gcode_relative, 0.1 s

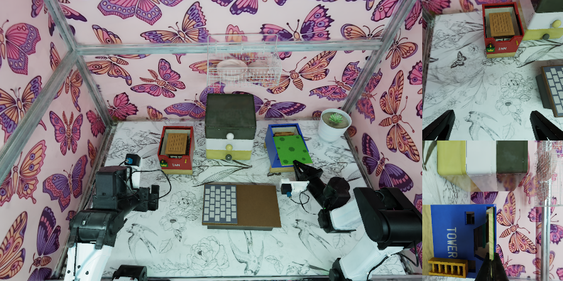R 385 -239 144, 92 39 -7, 7 1 100, 4. L 233 282 255, 71 -9 -70, -13 -99 -1, 86. Camera -123 71 906, 64 0 -77, -1 -100 -1

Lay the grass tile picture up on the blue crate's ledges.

T1 G91 G1 X1.1 Y0.0 Z-0.7 A0.0 B0.0 C0.0 S0.0
